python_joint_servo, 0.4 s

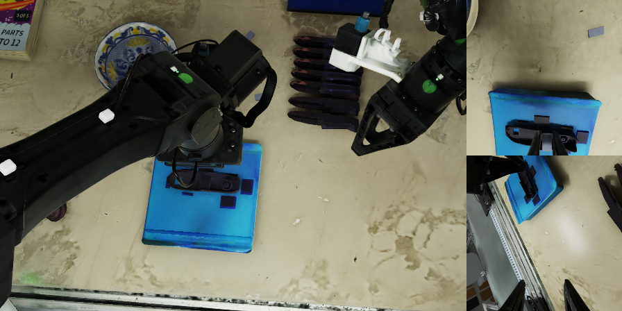R joints 15 105 84 -82 -38 -37, 257 -130 138, -35 55 -76, 60 -49 -63, 39. L joints -43 103 75 -55 -3 -40, 263 70 71, 11 -3 -99, -5 -100 3, 9. Camera 3 2 860, 31 4 -95, 1 -100 -4
right.servo_j([0.266, 1.841, 1.470, -1.437, -0.662, -0.637])
right.gripper.move(0.039)
left.servo_j([-0.752, 1.799, 1.307, -0.965, -0.060, -0.701])
left.gripper.move(0.009)

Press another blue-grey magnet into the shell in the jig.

right.gripper.move(0.038)
left.servo_j([-0.792, 1.663, 1.172, -0.909, -0.050, -0.676])
left.gripper.move(0.000)
